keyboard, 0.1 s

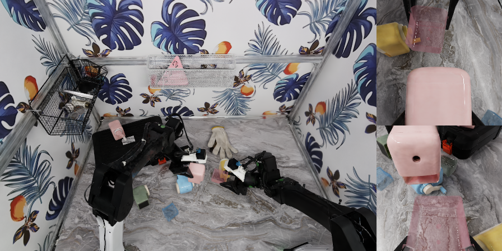R 149 749 391, -80 51 32, 36 -1 93, 54. L 14 714 412, 59 79 -16, -24 -2 -97, 54. Camera 872, 0 74 67, 100 0 0

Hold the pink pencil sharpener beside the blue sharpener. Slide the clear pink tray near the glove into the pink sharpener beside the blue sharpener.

R> a2 f2 s1 q1 x41 L> x41
